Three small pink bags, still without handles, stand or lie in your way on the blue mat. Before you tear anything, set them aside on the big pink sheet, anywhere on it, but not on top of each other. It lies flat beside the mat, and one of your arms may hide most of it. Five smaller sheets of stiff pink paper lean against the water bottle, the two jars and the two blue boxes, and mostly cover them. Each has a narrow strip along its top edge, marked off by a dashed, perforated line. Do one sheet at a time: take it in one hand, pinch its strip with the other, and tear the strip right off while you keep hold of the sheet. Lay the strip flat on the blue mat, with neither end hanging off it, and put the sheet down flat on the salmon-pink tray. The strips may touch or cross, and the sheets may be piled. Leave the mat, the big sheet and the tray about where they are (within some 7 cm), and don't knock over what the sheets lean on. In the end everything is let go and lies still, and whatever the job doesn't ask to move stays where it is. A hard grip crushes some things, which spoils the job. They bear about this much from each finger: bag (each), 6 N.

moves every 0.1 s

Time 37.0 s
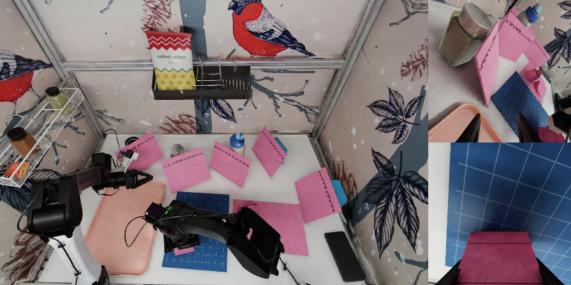C548 R470710317499600500598501521070 L434690379591532527542433438043

R502503501
R503503501
R503499501
R503494501
R503485501
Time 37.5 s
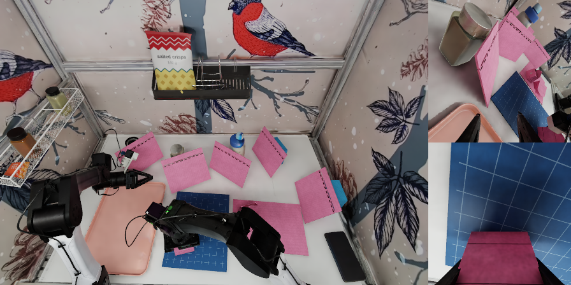C548 R470710317499600499598502522070 L434690379591532527542433438043

R502475501
R501464501
R499455500
R498462498
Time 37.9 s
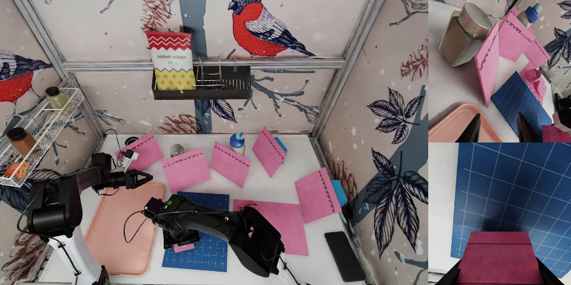C548 R470704318499600499598501521070 L434690379591532527542433438043

R501472497
R502479496
R500480497
R498480498502500502500
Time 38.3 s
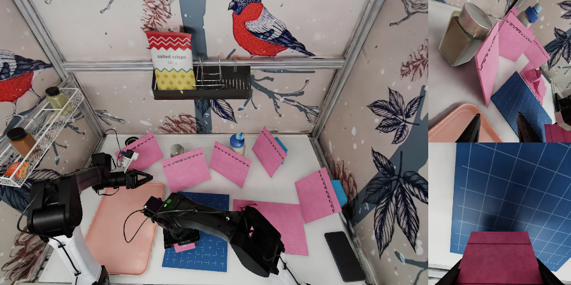C548 R471703318502600497598499521070 L434690379591532527542433438043

R497480499502500503500
R497481500502500503500
R498485500502500503500
R498491500
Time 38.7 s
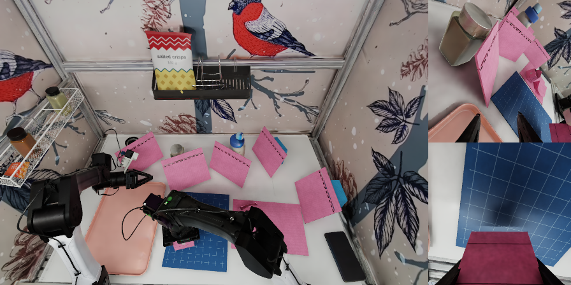C548 R471698318499600499598501521070 L434690379591532527542433438043

R499498499
R499502499
R499503499
R499503499
R499502499
R499502500
R500502500
R500502500
R500502500
R500502500
R513500502500508500500
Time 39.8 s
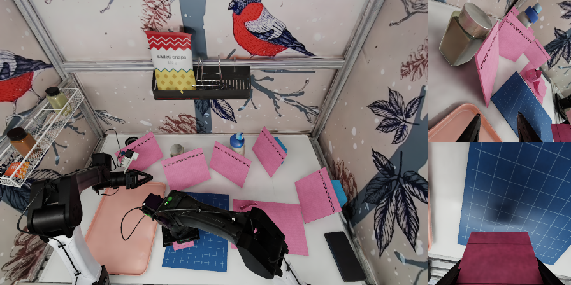C548 R471697318499600500598501521070 L434690379591532527542433438043

R526498504501516500500
R538494506502522501500
R541487511503526503500
R539486514504527504500
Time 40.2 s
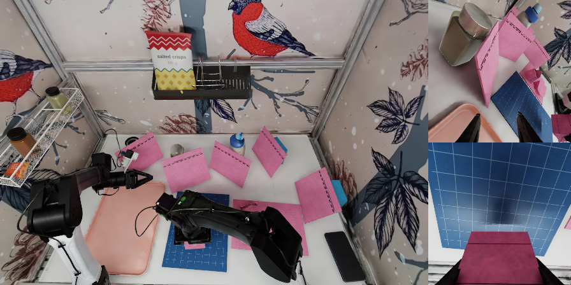C548 R482696318500600500600500502070 L434690379591532527542433438043

R538489512504527504500
R539493510503527502500
R540494509502527502500
R540494511502527502500
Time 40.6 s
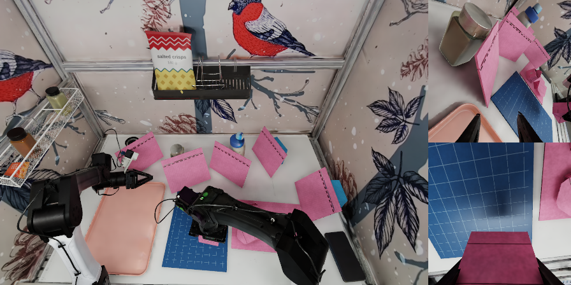C548 R495694320499600502597502476070 L434690379591532527542433438043

R541494510502527502500
R541495509502526501500
R542496509502525501500
R542497509502525500500
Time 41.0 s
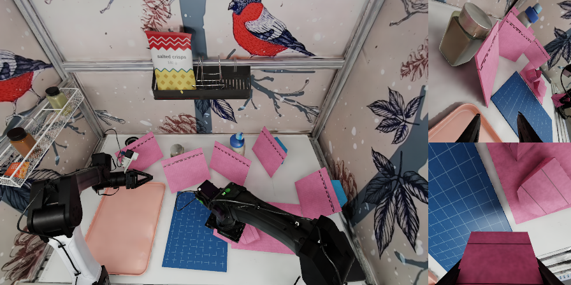C548 R508692323498600504587504451070 L434690379591532527542433438043

R543498508501524500500
R543499508500524500500
R544500507500523500500
R544502506499522499500
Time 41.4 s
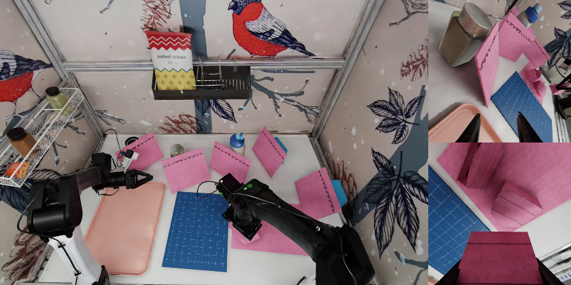C548 R520691326498600506574505433070 L434690379591532527542433438043

R544503505498521499500
R544504504498521499500
R545505503497522499500
R543507501497522500500
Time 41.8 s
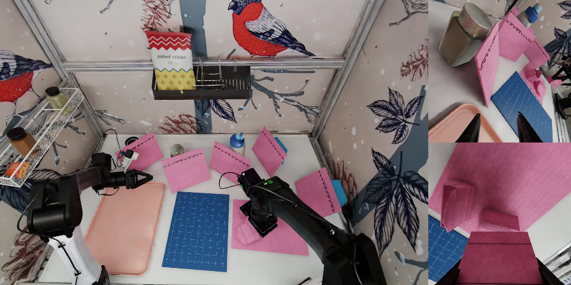C548 R536691330500600506553505416070 L434690379591532527542433438043

R542509501496523500500
R534518498496523501500
R526526497496523502500
R514533496497518503500
